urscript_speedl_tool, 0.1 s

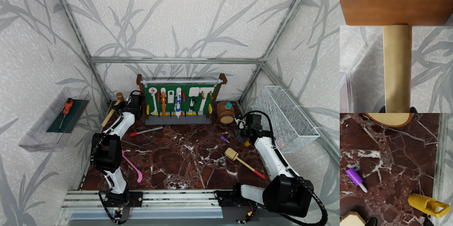R 445 722 439, 24 81 54, 92 -36 13, 43. L -332 641 558, -89 27 38, 24 96 -11, 19. Camera 883, 1 77 64, 100 -1 0

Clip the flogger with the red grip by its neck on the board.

speedl(in_tool([-0.139, -0.034, -0.039, 0.17, -0.23, -0.42]), a=5) # right
rq_move(141) # right
speedl(in_tool([0.001, -0.002, -0.003, 0.04, 0.01, -0.02]), a=5) # left
rq_move(255) # left
